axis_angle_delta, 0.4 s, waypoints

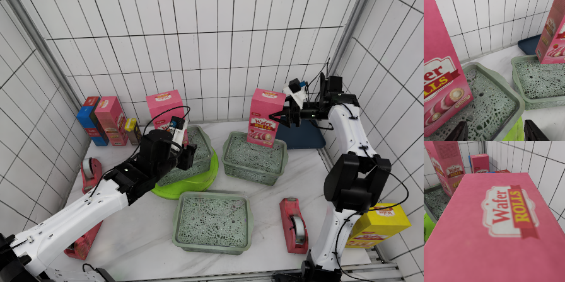R 482 -258 300, 40 87 -29, 91 -42 -1, 61. L 362 52 283, 81 -40 -44, -45 -90 -1, 54. Camera -94 -15 818, 66 -2 -75, -6 -100 -2

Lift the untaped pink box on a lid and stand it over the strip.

right position: -0.3 0.7 -1.9; rotation: 0.51 0.13 0.85 2.2; gripper: 5.0
left position: -0.8 5.6 -0.8; rotation: 0.12 0.15 0.98 2.5; gripper: 6.5
